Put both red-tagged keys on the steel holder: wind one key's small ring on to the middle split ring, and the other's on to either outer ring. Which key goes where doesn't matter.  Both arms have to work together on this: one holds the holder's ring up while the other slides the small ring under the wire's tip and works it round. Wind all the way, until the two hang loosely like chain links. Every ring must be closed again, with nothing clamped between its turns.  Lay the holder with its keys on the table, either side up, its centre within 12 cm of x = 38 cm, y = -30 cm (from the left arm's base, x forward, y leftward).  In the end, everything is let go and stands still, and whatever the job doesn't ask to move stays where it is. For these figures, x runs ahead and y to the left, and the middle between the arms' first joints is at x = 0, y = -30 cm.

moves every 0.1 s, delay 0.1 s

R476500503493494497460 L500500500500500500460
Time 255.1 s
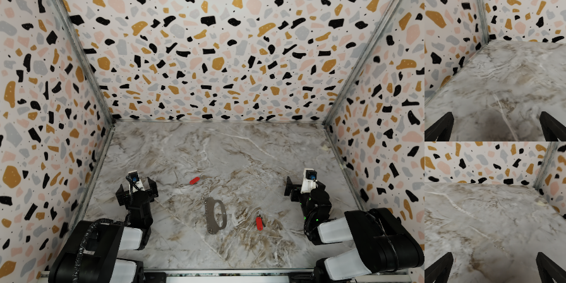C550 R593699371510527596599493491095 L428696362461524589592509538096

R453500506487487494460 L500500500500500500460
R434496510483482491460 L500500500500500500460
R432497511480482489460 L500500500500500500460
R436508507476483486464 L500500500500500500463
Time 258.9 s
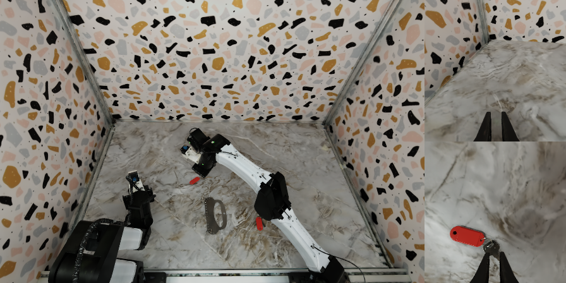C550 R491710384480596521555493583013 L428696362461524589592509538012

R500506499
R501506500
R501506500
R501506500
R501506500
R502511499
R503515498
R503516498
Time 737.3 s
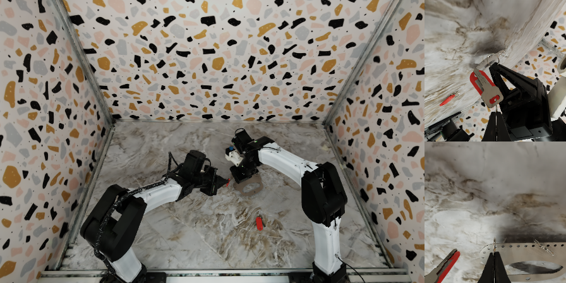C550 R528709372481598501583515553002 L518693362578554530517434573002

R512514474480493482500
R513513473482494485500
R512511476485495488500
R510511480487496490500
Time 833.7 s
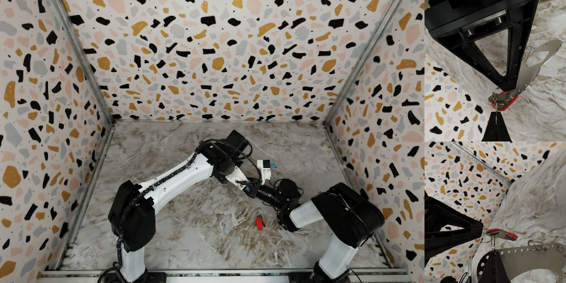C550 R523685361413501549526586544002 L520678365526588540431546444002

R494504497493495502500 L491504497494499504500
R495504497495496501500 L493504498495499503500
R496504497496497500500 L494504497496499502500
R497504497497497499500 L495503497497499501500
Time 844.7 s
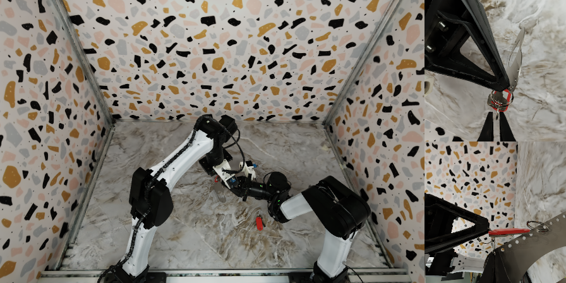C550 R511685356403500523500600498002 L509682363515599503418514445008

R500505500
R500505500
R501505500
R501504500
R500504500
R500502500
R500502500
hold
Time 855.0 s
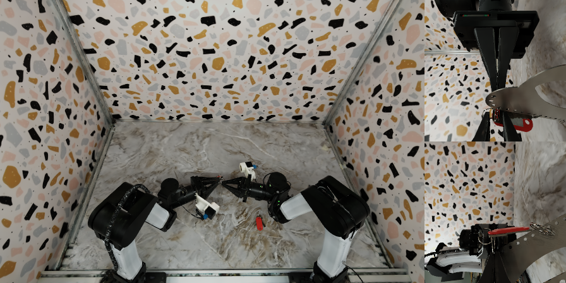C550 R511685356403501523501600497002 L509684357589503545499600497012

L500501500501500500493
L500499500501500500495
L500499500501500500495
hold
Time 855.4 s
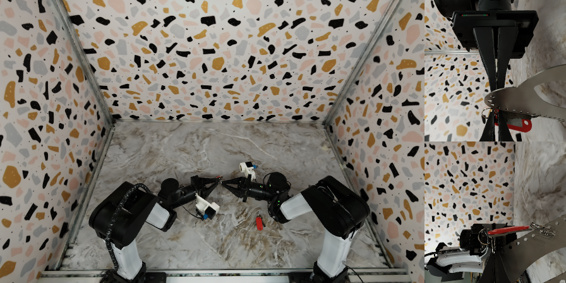C550 R511685356403501523501600497002 L509684357589503545499600497004

hold
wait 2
L500500500500500500505
R500500500500500499514
R500500500500500500511
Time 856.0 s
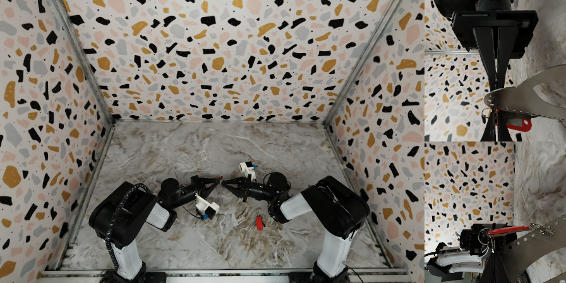C550 R511686356403501523501600497006 L509684357589502545499600497003

R500500500500500500507
hold
hold
hold
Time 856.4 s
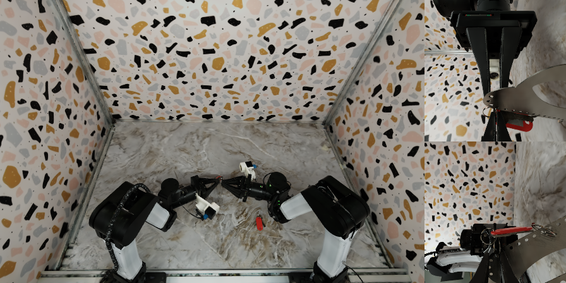C550 R511685356403501523500600498013 L509685357589503545499600497002

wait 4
R504500498500499500495
R508499496500498500495
R515500493500498500495
R523500492500499500495 L499501500
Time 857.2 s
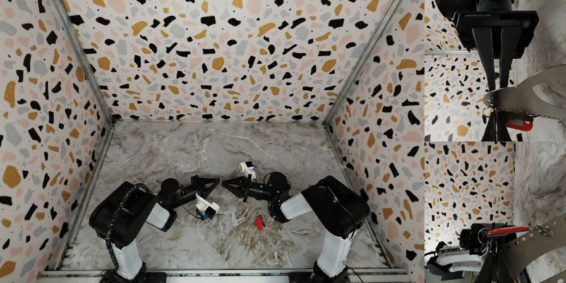C550 R512685356402501521501600498006 L510684357589502545499600497002

R521501494501501499495 L498501500
R516502499502503498500 L496501502500499500500
R513504503505505496505 L493501506500499500500
R513506504507506494505 L493501506499499501500
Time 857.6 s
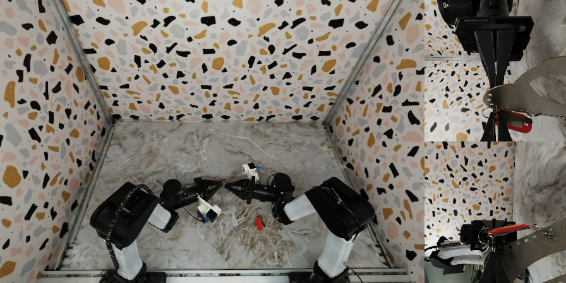C550 R515685353402502519502600500002 L512684354592502540499600498004

R514508504510506491505 L493502506499501501500
R514510505512507488500 L492503506499501501500
R514511505513507486505 L492503506499502502500
R515513506514508485500 L492505505499503502500
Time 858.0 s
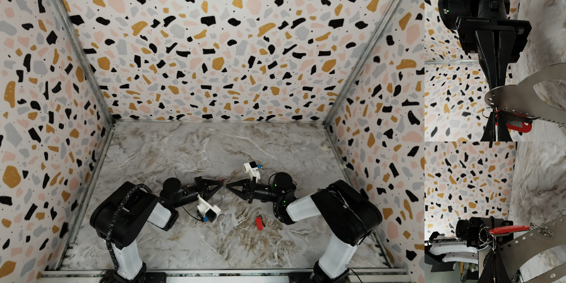C550 R516684353403506522509599514005 L512683355593502537499600499003

R516514506514508484500 L493506505498503502500
R512514501514505484500 L499504500499506502500
R510515497513502483500 L503501497500508501500
R509516496512501482500 L502500497500509501500
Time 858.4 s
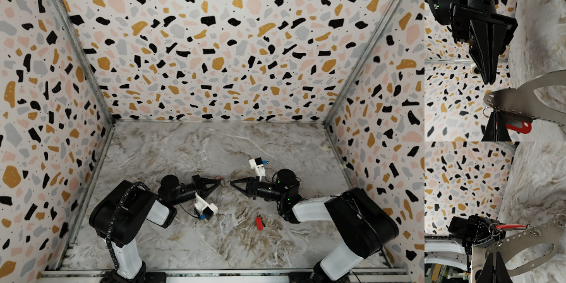C550 R520684355405514528522593530005 L511684356594503534497600498002

R509515496512500482505 L501501497500509501500
R508513496513500482505 L501501497500509502500
R507510498513499482500 L502501496500509502500
R507507499514498482500 L502501496500509502500
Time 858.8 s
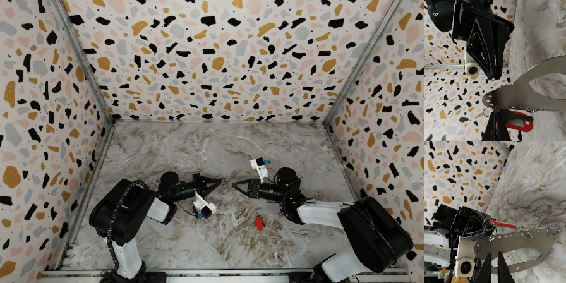C550 R522685354408523531534584541008 L511684356596504529496600498002

R506505499514497482500 L502501496500509501500
R507505498514497481500 L501501496500509501500
R507506497514496481500 L501502496500509501500
R506506497513495481500 L501502496500509502500
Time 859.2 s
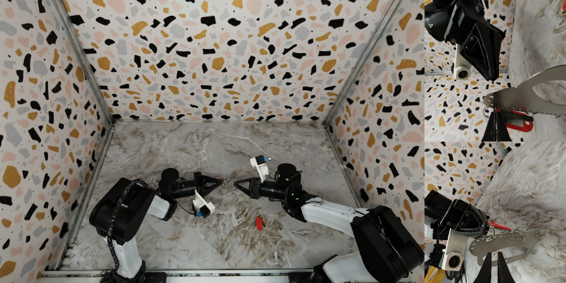C550 R523683355411531533545570556008 L512684356597504522496600499002

R505506496513494480505 L501502496500510502500
R505505495513493480505 L501503496499510502500
R505504494513492480505 L501503495499509502500
R505504494513492480500 L501504495499509502500
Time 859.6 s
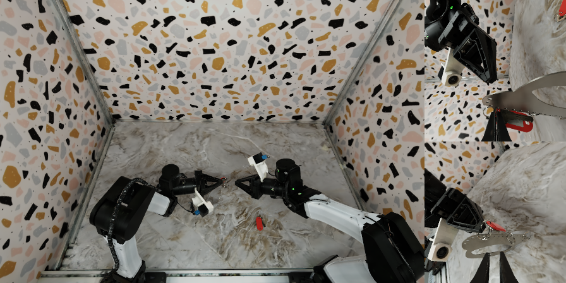C550 R525682356415540534552552568013 L512683355599505515495600501002

R504504494512491480500 L501504495499509502500
R504504494512490480500 L500503496499509501500
R504503494512490480500 L500504496498509501500
R505502493512489480500 L500504495498510502500
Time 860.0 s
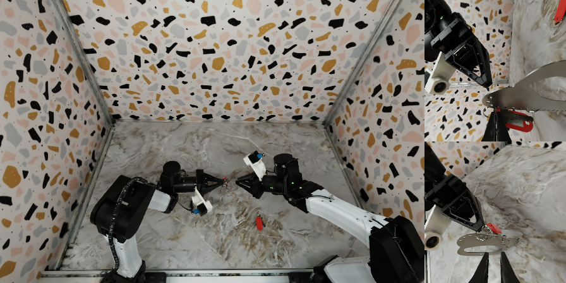C550 R525681356420549534553531579014 L513683355599506509494600502002

R504502493511488480500 L500503495498510502500
R504502493511488479500 L500503494498510502500
R504502493511487479500 L499504494498509502500
R504506492510486479500 L499505494497509502500
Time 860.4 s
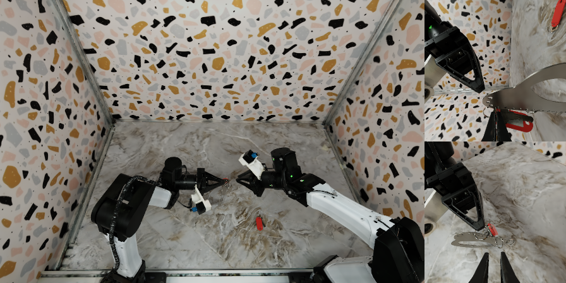C550 R525677357425557534547509588014 L514683355600507502493600504002

R504509492508486478500 L499505494497510502500
R504511493507486478500 L499505494497510501500
R503513493506485478500 L499505494497510501500
R504513492506484478500 L499505493497510502500
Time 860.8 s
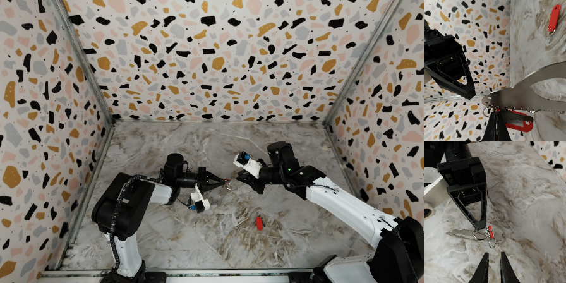C550 R525674357431565533534489593014 L514683354600508495492600505002

R503512492506483477500 L499504493497510502500
R503512491506483477500 L499504493497510502500
R503512491506482478500 L498504492496509501500
R504513491505482478500 L498504492496509501500
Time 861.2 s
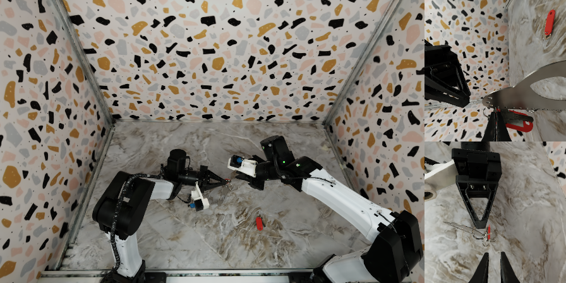C550 R524673357438572531515473595014 L515683354599510489491599507002

R504514491504482477500 L498504492495508500500
R503513491504481477500 L498502494496508500500
R504514490503480477500 L498501494496507500500
R505514490503480477500 L498499495497506500500
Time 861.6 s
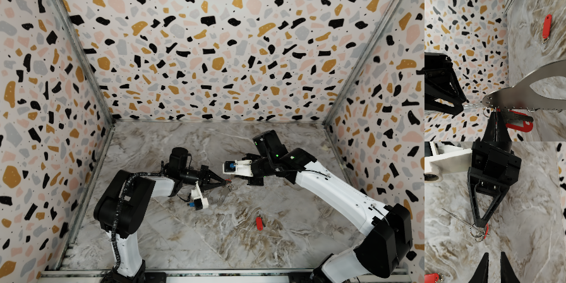C550 R522672358446579528492462592014 L515683354598510486491599507002

R506515489502479477500 L498499495497505500500
R505515488502478477500 L498499495497505500500
R506515488501478477500 L498500495497504501500
R506516488500478477500 L497500495496504501500
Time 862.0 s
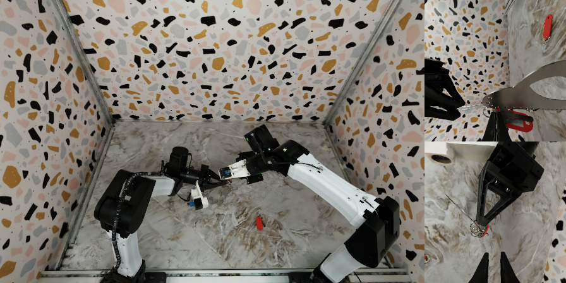C550 R521671358455586526467457584014 L515683354598510485491599507002

R507516488500477477500 L498500496497504501500
R507516487499477477500 L498500497498503501500
R508517486499476476500 L498501498
R508516486498475476500 L498501499
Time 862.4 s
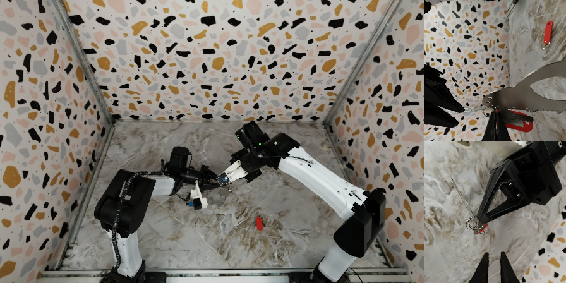C550 R519671359464590523443459571014 L515683353598509482492600504002

R509517485497475476500
R510517485497475477500
R511517485496477478500
R511517485495478479500
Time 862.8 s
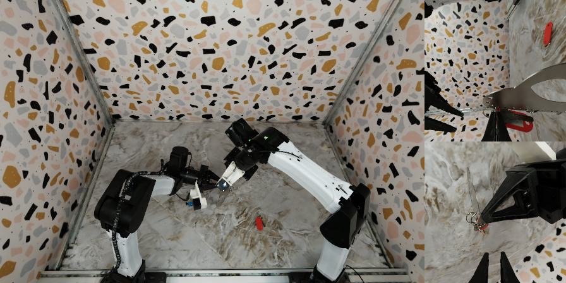C550 R518672359473594520422467553014 L515683353598509482492600504002

R510516487495482481500
R509516487494485483500
R509515487494490486500
R509514487494494489500
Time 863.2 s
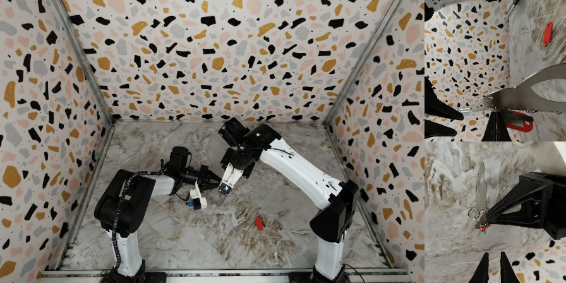C550 R517672359479596519412474539014 L515683353598509482492600504002

R510514487493497490500
R510514487493498491500
R509514488493499492500
R509514488493499492500
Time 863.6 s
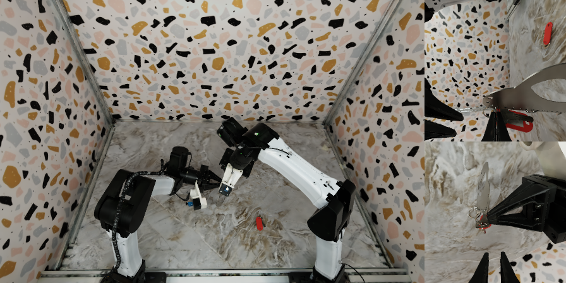C550 R517672359481596518410475536014 L515683353598509482492600504002

R509514488493500492500
R509513489494500493500
R507508491495500495500
R506504494497500497500
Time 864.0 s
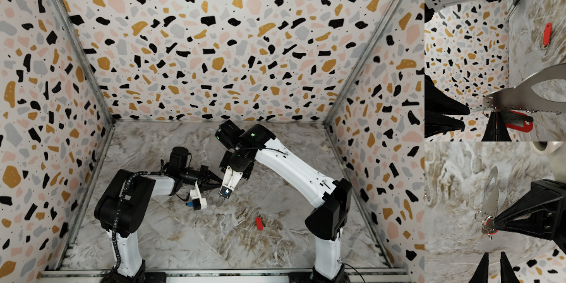C550 R518675356485598514409481537014 L515683353598509482492600504002

R504503496
R502502499
hold
hold
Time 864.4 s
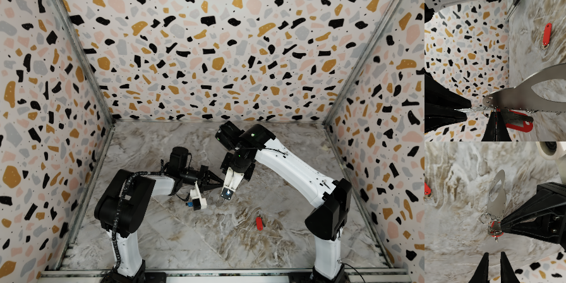C550 R519675355487598512409483537014 L515683353598509482492600504002

hold
R499502501 L500499501500500500500
R499502501
R498504502
R497505502501501501500
R496507502
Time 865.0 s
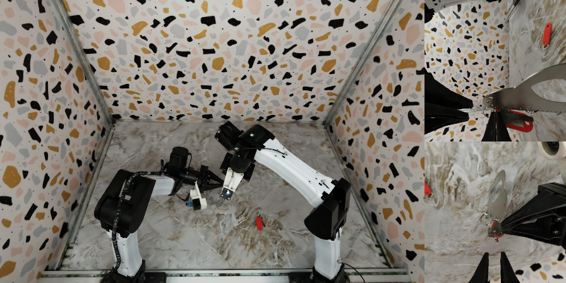C550 R519676356488599512409484537014 L515683353598509482492600504002

R495508503
R495504503
R495503503
R496504501
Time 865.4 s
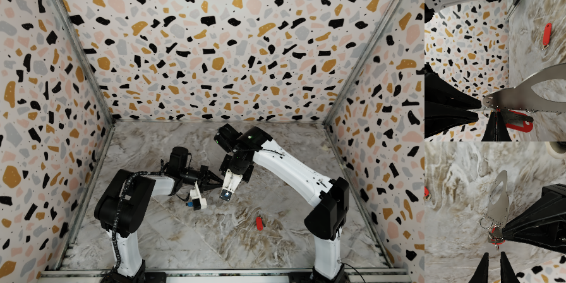C550 R519679356488599512408484537014 L515683353598509482492600504002

R496503501501500501500
R496501500
R497498501
R497498501
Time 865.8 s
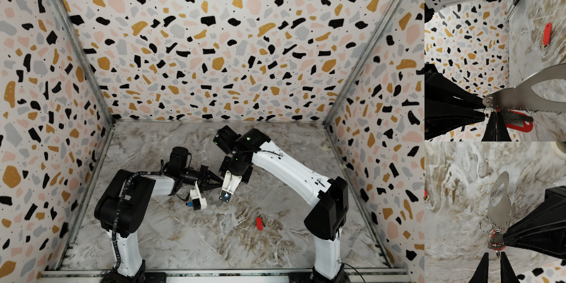C550 R518681356488599511408485537014 L515683353598509482492600504002

R498498501
R498498501
R498498501
R498498501
R499498500
hold
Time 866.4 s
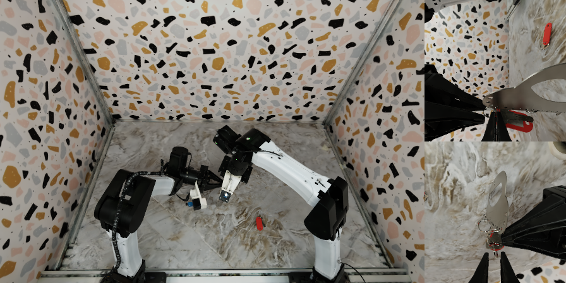C550 R518681356487598512408484536014 L515683353598509482492600504002

hold
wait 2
R500498500500501500495
R500497499500501500495
R500497499500500500494
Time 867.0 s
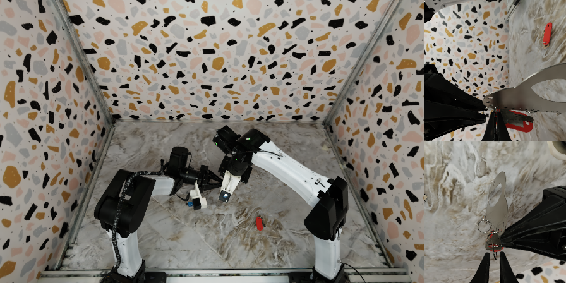C550 R518681356488598512409484537009 L515683353598509482492600504002

R500497500500500500495
R500497500500500500495
R500497500
R500497501
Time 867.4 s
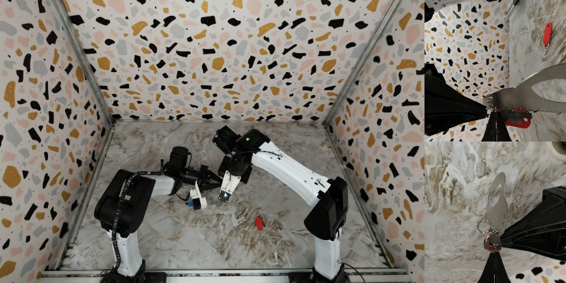C550 R518681356488598512409484537002 L515683353598509482492600504002

R499497501
R499498501501500501505
L500502499
L500502499
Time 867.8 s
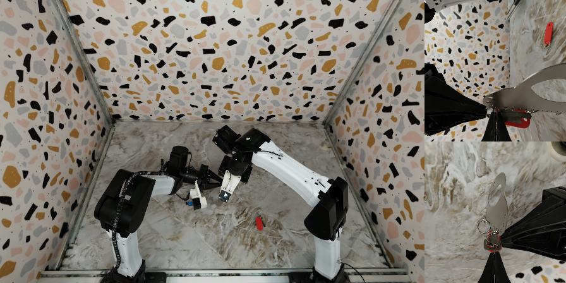C550 R518680356488598512409484537002 L515683353598508481492600504002

L500502499
L500502499
L500502499
L500502499
L500502499
L500502499
L500502499
L500502499
L500502499
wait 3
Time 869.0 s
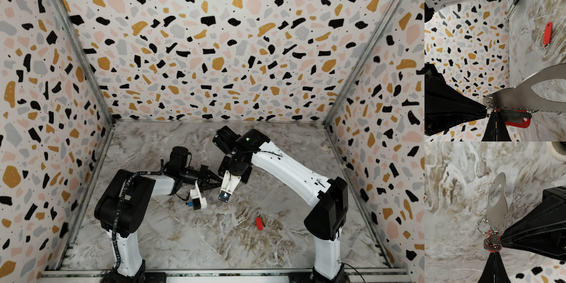C550 R518681356488598512409484537002 L515683353598509482492600504002

R500498500
R500498500
hold
R500498500
R500498500
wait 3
R500499500500502500500
R501499500499504500500
R501499500499509500500
R502499500499513500500
R502499499498518500500
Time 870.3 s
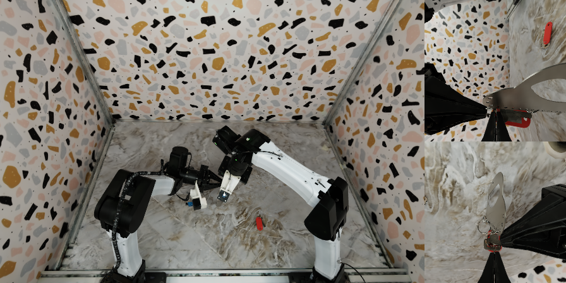C550 R518681356488598513411483543002 L515683353598509482492600505002

R503499499498521500500
R503499498497524500500
R504499498497526499500
R504499498497527499500
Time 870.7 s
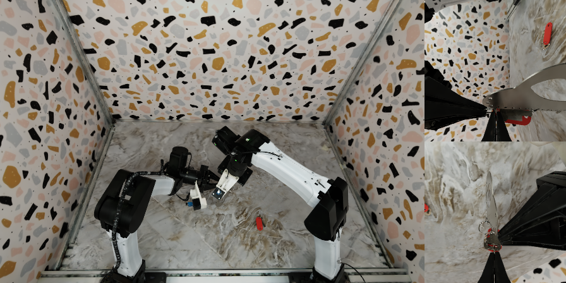C550 R518681355489599513422484561002 L515683353598509482492600504002

R503499498497527499500
R502499498497527499500
R502500499497527499500
R502501499497528499500 L500502502
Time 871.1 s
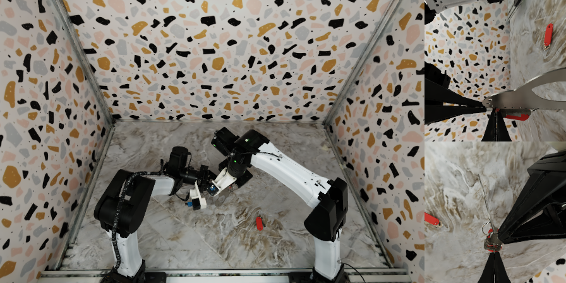C550 R519680354491599513440484579002 L515682353598508481493600505002

R502502499496528499500 L500504502
R502503500496528499500 L500504502
R501503500496527499500 L500504502
R501504501496525498500 L500505502
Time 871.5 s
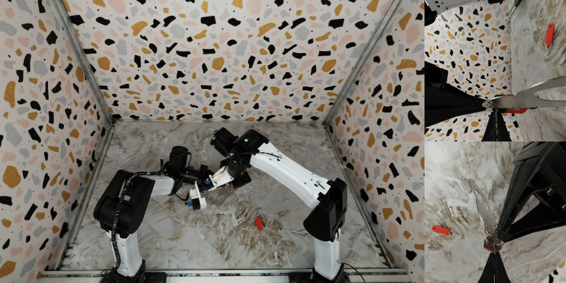C550 R519680353493599512463486592002 L515682353598508481493600506002

R501503501496523498500 L500505502
R500503501497519498500 L500505502
R500504501497516498500 L500504502
R499503501498511498500 L500504502
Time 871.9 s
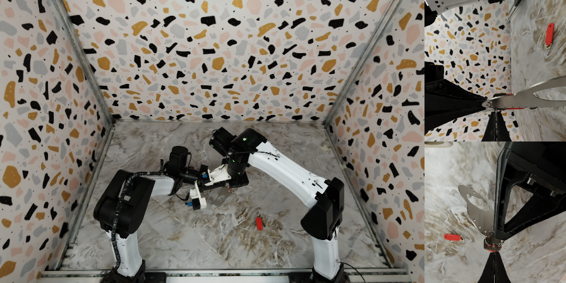C550 R519680353495599511481488598002 L515682353598508481493600506002

R499503502499507498500 L500504502
R499503502499504498500 L500504501
R499503502499502498500 L500504501
R499503502 L500504501
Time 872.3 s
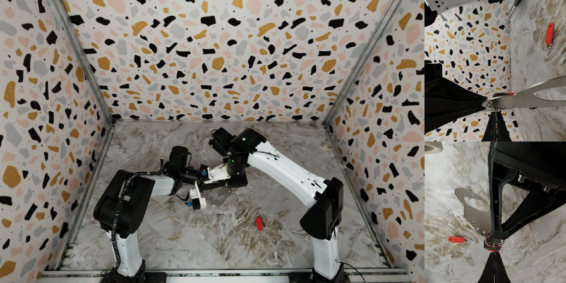C550 R519680353496599511487489598002 L515682353598508481493600506002

R499503502 L500504501
R499503502 L500504501
R500503502 L500503501
R500502502 L500503500
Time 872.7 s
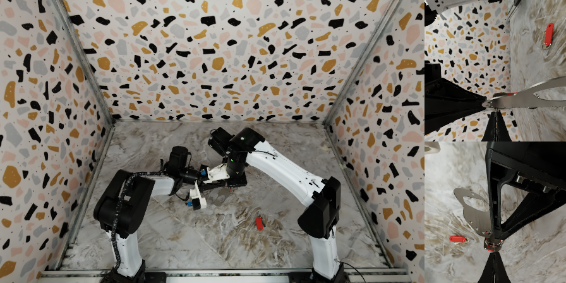C550 R519680353497599510487490599002 L515682353598508482492600505002

L500502500
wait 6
R499499500500502501500
R499500500500504501500
R499500500500509502500
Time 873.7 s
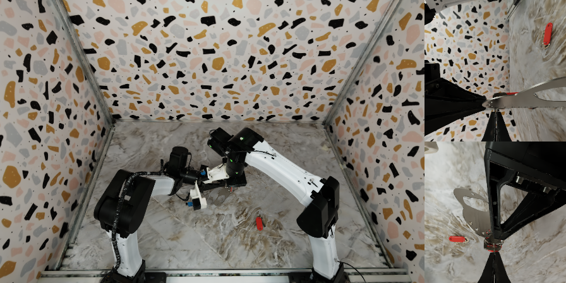C550 R519680354498600510489490599002 L515683353598509482492600504002

R498500499499513503500
R498500499499517504500
R498500498499521505500
R498500498499524506500
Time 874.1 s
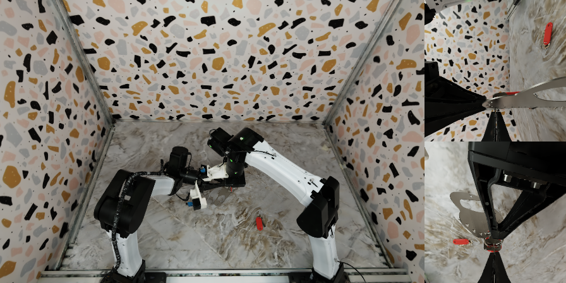C550 R519681354498599510501490600002 L515683353598509482492600504002

R498500498499526507500
R499499497499527507500
R498497496499528508500 L500497499
R498495495500528509500 L500495499
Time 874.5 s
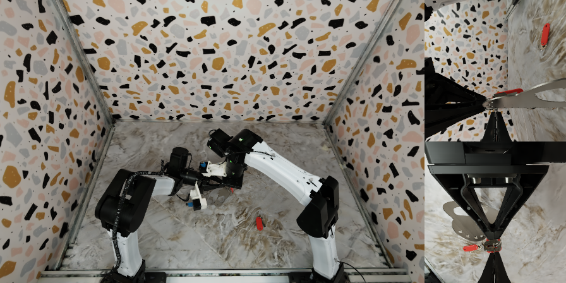C550 R519682354498599510525491596002 L515684353598509482491600502002

R498494495500528509500 L500494499503501499500
R497494494500528509500 L500494499503501499500
R497494494501527508500 L500494499
R497494494501525508500 L500494499
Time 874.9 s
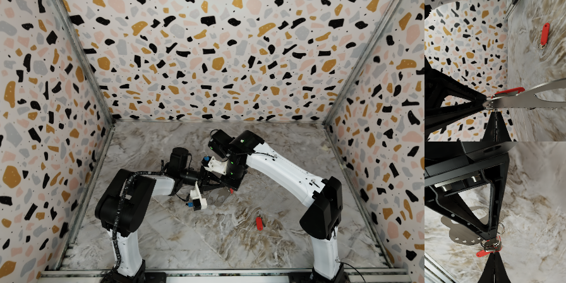C550 R519682353496599511550493586002 L515684353598509483491600503002

R497495494501523507500 L500495499
R496495494501519507500 L500495499
R496495494501515506500 L500495500
R496496495502510505500 L500496500
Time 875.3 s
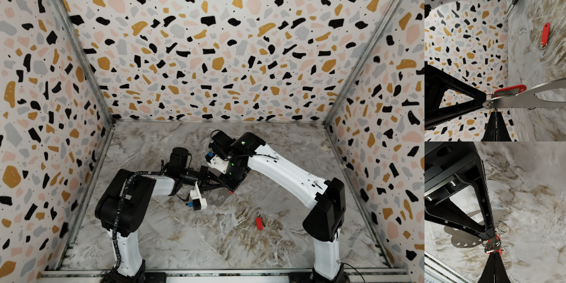C550 R519682352495599512566494575002 L515684353598509482491600503002

R497496496502506504500 L500496500
R497497496502503504500 L500497500
R497497497501502504500 L500497500
R497497497501501503500 L500498500
